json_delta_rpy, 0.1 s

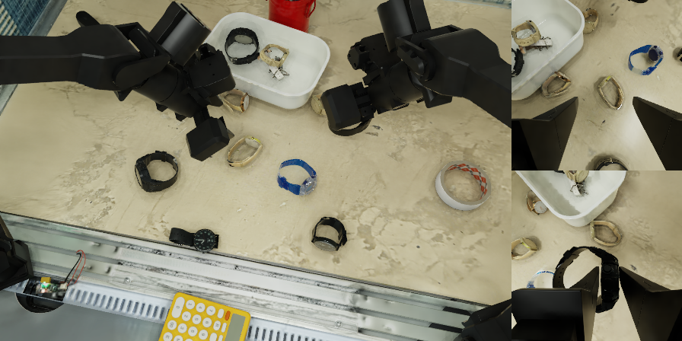R 362 -156 115, 34 27 -90, 56 -83 -4, 19. L 295 73 106, 26 -48 -84, -88 -48 1, 66. Camera -102 -64 710, 45 9 -89, 19 -98 0

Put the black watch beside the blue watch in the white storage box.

{"right": {"position": {"x": 16.5, "y": 17.1, "z": 3.4}, "rotation": {"roll": 0.8, "pitch": -1.1, "yaw": 4.2}, "grip": 0.00}, "left": {"position": {"x": -27.2, "y": 4.9, "z": -2.7}, "rotation": {"roll": 1.3, "pitch": 0.5, "yaw": -1.9}}}
